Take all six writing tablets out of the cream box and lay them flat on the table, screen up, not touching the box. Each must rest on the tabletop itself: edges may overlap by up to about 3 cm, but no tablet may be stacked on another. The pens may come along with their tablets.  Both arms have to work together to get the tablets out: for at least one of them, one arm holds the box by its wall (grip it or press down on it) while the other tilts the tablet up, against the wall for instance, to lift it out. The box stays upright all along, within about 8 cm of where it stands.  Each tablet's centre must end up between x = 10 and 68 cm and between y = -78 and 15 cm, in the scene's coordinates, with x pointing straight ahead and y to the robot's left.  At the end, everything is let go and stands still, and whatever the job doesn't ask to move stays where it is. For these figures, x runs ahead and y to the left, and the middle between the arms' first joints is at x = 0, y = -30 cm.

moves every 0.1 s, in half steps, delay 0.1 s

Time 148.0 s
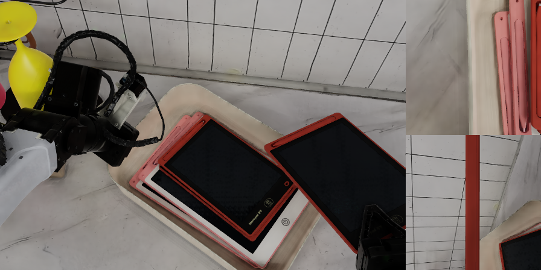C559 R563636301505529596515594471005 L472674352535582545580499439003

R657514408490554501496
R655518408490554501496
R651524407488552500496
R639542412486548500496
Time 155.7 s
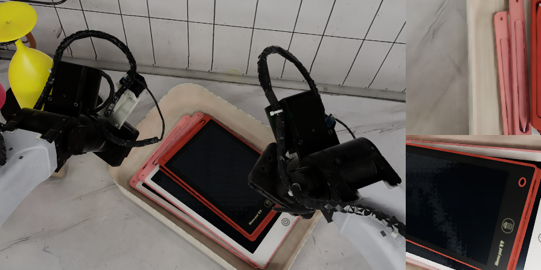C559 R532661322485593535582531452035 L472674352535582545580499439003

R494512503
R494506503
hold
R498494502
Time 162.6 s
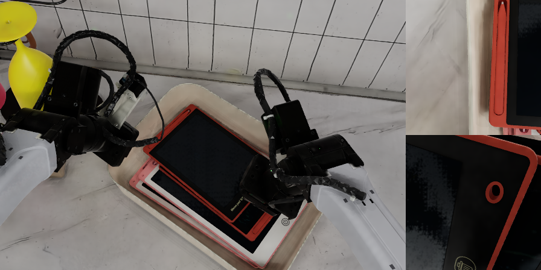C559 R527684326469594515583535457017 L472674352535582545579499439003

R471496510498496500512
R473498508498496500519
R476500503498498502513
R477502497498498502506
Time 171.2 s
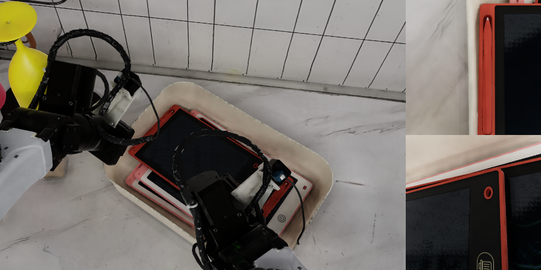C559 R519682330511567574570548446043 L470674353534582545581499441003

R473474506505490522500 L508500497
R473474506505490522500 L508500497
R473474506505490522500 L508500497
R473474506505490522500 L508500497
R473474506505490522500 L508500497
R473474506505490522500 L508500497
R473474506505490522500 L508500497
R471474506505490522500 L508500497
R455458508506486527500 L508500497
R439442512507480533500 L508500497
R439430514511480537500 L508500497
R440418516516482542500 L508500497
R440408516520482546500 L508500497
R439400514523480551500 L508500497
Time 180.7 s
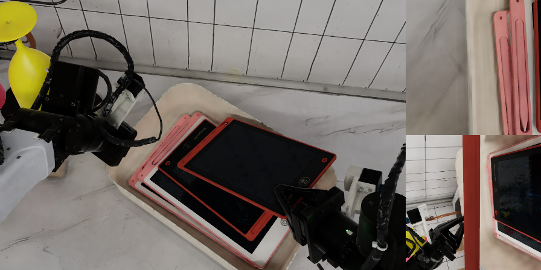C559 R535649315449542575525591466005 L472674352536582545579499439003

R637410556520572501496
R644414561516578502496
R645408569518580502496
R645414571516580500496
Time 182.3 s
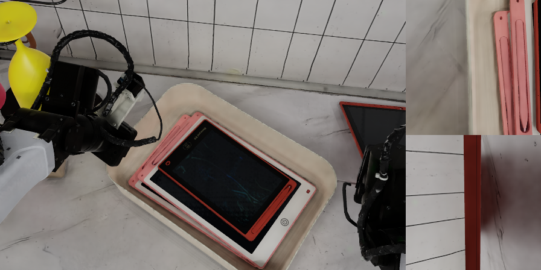C559 R584668342533548582494587451005 L472674352536582545580498439003

R513504492
R513504492
R513504492
R511504492
R507504493
R501504494
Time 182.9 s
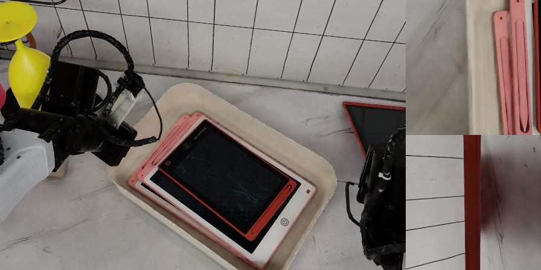C559 R585668341534548581494587451005 L472674352536582545580498440003

R499504494
R499502494
R499502494
R499502494
R499502494
R499502496
R497502496
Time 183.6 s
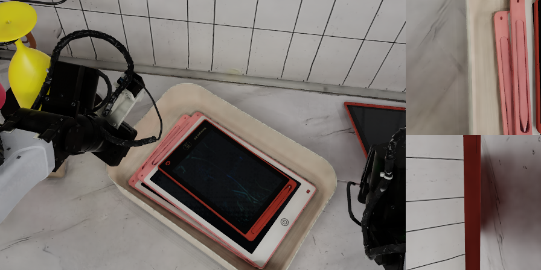C559 R585667341534548581493587451005 L472674352535582545580498440003

R497502496
R498504498
R496504499
R496504499
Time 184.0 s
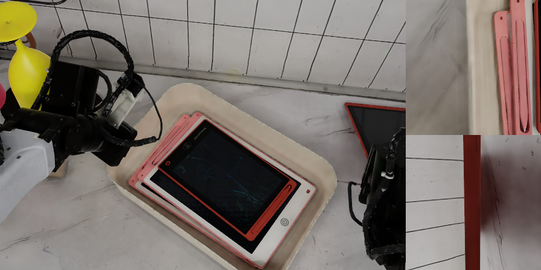C559 R586667341534549581493587451005 L472674352535582545580498440003

R499498506498498500532
R500494512496498501532
R498498514498498500523
R496486527508500501500
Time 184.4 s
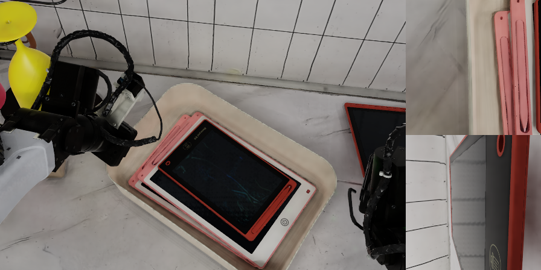C559 R586673337533558574493580441035 L472674352535582545580498440003

R490492534512498502500
R491500538510498503500
R492504542510498503500
R492502544510500503500
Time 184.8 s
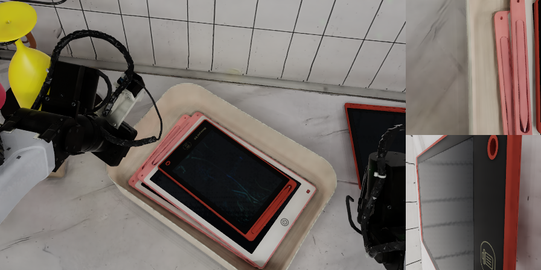C559 R586681334532566568492573432035 L472674352535582545580498440003

R493492549506500503500
R493484553500500502500
R495476551494500503500
R495482537488500504500
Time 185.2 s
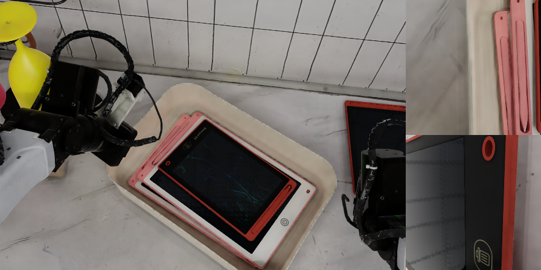C559 R586687334531574560490565425035 L472674352535582545580498440003

R489482481486498504500
R483480432486498504500
R482478424494498503500
R483474434
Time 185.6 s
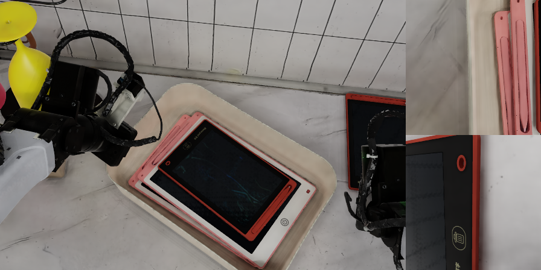C559 R586687326530582548488554416035 L472674352535582545580498440003

R481466476510498501500
R478456503516496500500
R480404519520496499500
R481354525522496499500
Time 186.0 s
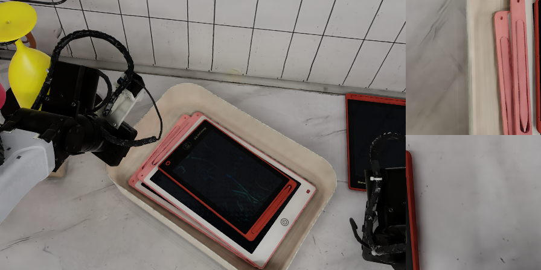C559 R585688314530586541488546412035 L472674352535582545580498440003

R472324534526488498508
R460310548528480500508
R434352547522462497505
R413396544511444494500
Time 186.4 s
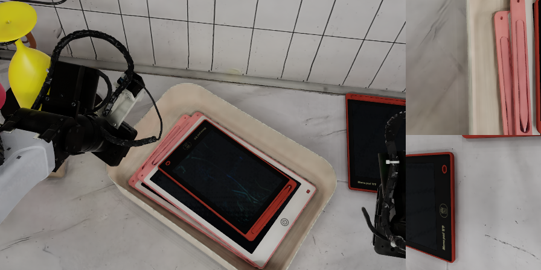C559 R584671313529586542489547412043 L472674352535582545580498440003

R397430542505430493500
R389436547505424493500
R387436556507420493500
R383444558505418493500
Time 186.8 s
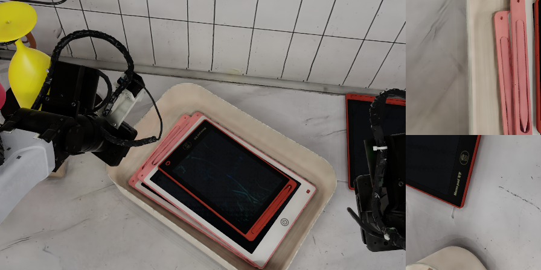C559 R570661314516589544516541410043 L472674352535582545580498440003

R381458557503416494500
R378466553503416494500
R373484548503416494500
R365500547503416495500
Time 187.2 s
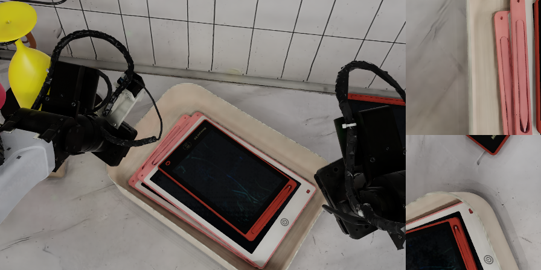C559 R555657317501592539549534419043 L472674352535582545580498440003

R359518543503416495500
R355532544506416497500
R391518543510438501500
R429498542517460504500
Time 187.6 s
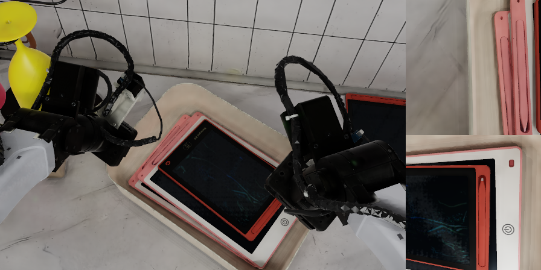C559 R538664318490596528576525440043 L472674352535582545580498440003

R462476544523478505500
R470466548527486506500
R473464552527490506500
R473464552527490506500
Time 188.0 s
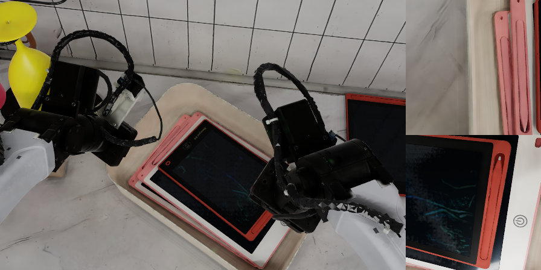C559 R534667316488596524582523447043 L472674352535582545580498440003

R475468552525492507500
R478480543521496507500
R482490533517498506500
R485498524511500505500
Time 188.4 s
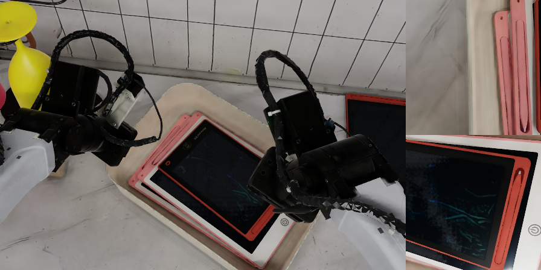C559 R532662320486594530583528451043 L472674352535582545580498440003

R488502516506500503500
R493504507
R494506503
R498504498
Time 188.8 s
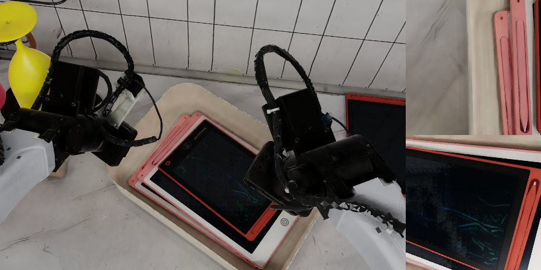C559 R531662323484593534582532453043 L472674352535582545580498440003

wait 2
R502502498
R502502498
R502502498
R502502498
R502502498
R502502498
hold
R509536489484494504500
R515572480469486508500
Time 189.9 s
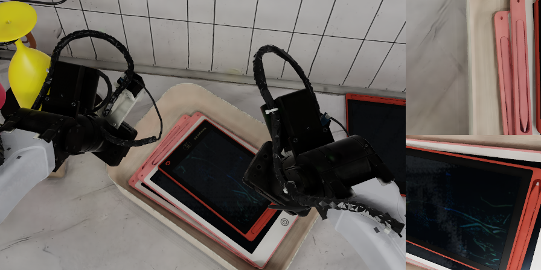C559 R530662323484593534582532453044 L472674352535582545580498440003

R521596475461484509500
R525600476461482509500
R518578483475486507500
R505552491489488508500
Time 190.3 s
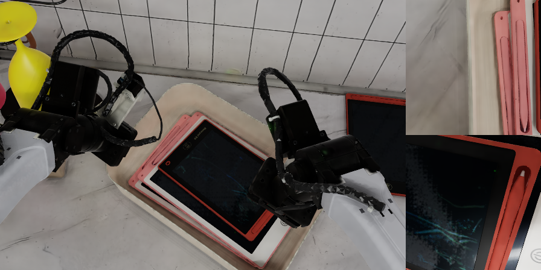C559 R533679320479597515584525451044 L472674352535582545580498440003

R500530498499490506500
R498526500501492504500
R500516502503494504500
R501508504
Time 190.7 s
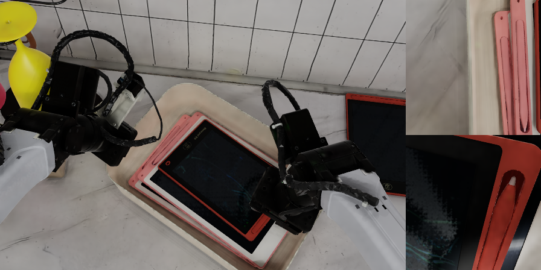C559 R534685319477597510584525453044 L472674352535582545580498440003

R502506502
R504504501
R504504501
R504506501
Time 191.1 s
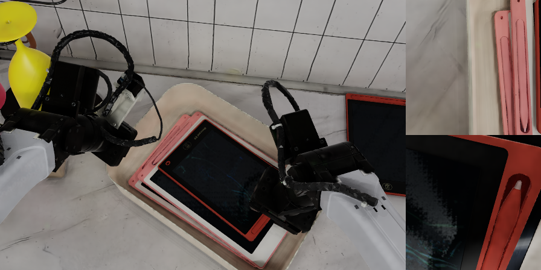C559 R533685319476597511584526453044 L472674352535582545580498440003

R504504499
R502504500
R502506500
R504506499
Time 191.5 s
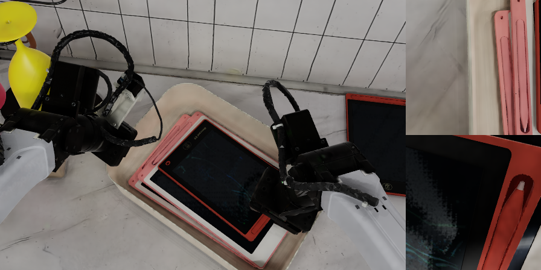C559 R533685319475596511585527454044 L472674352535582545580498440003

R504504501
R504506499
R502506500
R497514505
R489522510
R482528517
R475534524
